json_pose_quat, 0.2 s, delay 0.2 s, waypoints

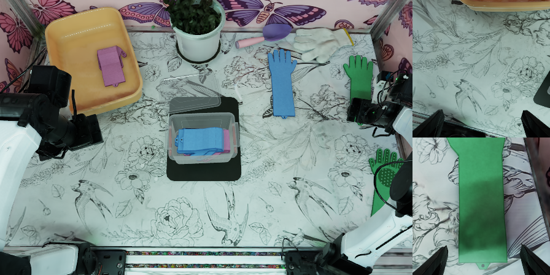R 425 -475 33, 48 -10 -87, -19 -98 1, 85. L 269 305 174, 15 5 -99, 34 -94 0, 91. Camera 5 5 864, 38 0 -93, 0 -100 1
{"right": {"position": [0.425, -0.475, 0.033], "rotation": [0.028, 0.962, -0.093, 0.254], "gripper": 0.085}, "left": {"position": [0.269, 0.305, 0.174], "rotation": [0.013, -0.982, -0.172, -0.080], "gripper": 0.091}}

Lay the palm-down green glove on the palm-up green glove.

{"right": {"position": [0.418, -0.471, 0.005], "rotation": [0.020, 0.967, -0.094, 0.236], "gripper": 0.086}, "left": {"position": [0.269, 0.306, 0.174], "rotation": [0.015, -0.982, -0.173, -0.080]}}
